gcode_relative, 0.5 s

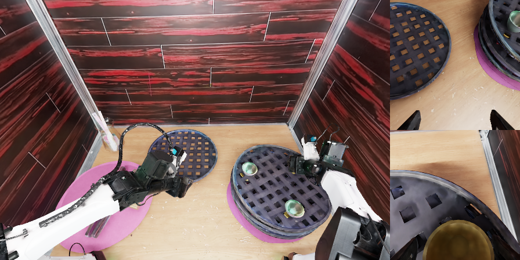R 373 -433 149, 70 -5 -71, -8 -100 -1, 82. L 267 42 203, 53 -48 -70, -55 -82 16, 76. Camera -75 -27 796, 70 3 -71, 2 -100 -3

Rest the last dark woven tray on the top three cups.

T1 G91 G1 X-8.9 Y33.3 Z42.7 A-1.8 B2.7 C8.0 S40.2
T2 G91 G1 X-89.7 Y89.4 Z-2.5 A2.9 B-1.4 C-4.1 S76.5
